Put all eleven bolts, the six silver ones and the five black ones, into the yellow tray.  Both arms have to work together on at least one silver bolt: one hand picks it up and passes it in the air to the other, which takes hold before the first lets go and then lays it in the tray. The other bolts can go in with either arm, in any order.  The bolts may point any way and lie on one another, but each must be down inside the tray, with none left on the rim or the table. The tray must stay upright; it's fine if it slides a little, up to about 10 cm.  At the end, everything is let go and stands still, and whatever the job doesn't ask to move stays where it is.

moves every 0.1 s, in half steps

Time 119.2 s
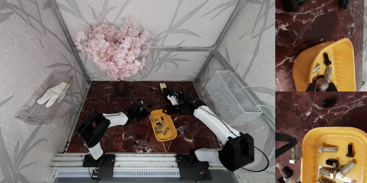C551 R553679350453583529588540527046 L525698353569560542565424501013

R458492463474486511500 L560422507521498458490
R467498465476488510500 L545432513519498468490
R472500472478490509500 L531442516514496475490
R472502476478490509500 L523450513512498480490
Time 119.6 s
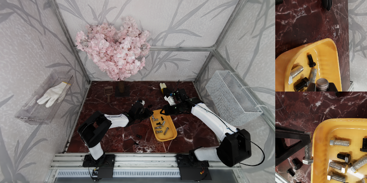C551 R549680347449584519585546528046 L529695353574551544558418498013

R470502477480490510500 L520456512511498483490
R473498478482490509500 L519460511511500486490
R473496478484490508500 L518464509510500488490
R474496480484490508500 L514472506509500491490
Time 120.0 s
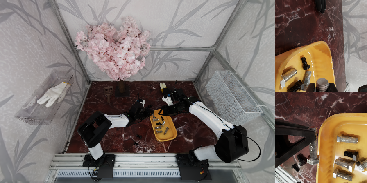C551 R546680345446583513582549528046 L531692354576547546554416496013

R477496481486492507500 L512478505505500493490
R482496482488494506500 L507484505504500495490
R487494484489496505500 L503490505
R491494487491496505500 L502494504
